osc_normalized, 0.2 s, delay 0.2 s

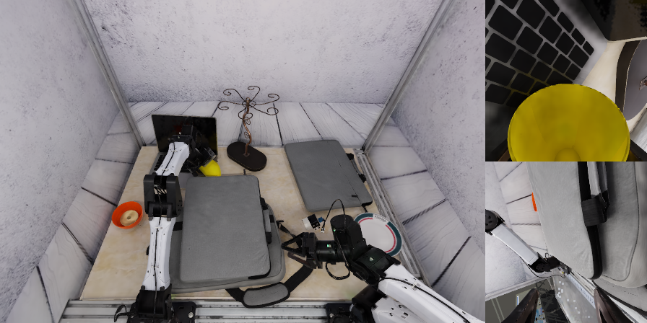R 151 -84 154, 18 87 -45, -11 -44 -89, 53. L 567 213 58, 28 -40 -87, 51 -71 49, 79. Camera -128 63 876, 66 0 -75, 0 -100 1

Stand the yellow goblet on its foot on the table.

[0.000, 0.000, 0.000, 0.000, 0.000, 0.000, -0.17, 0.005, -0.002, 0.083, 0.118, -0.167, 0.002, -0.51]
